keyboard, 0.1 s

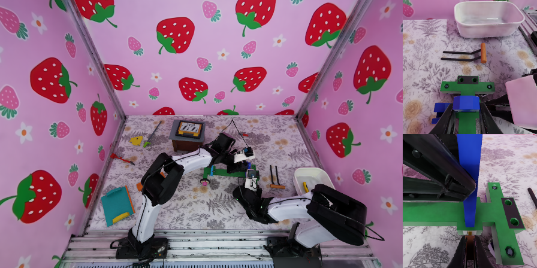R 211 838 388, 9 48 87, 100 -1 -9, 9. L 202 773 433, 83 56 -7, -8 -1 -100, 28. Camera 885, -1 77 64, 100 1 0

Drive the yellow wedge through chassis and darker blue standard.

R> x9 L> x28
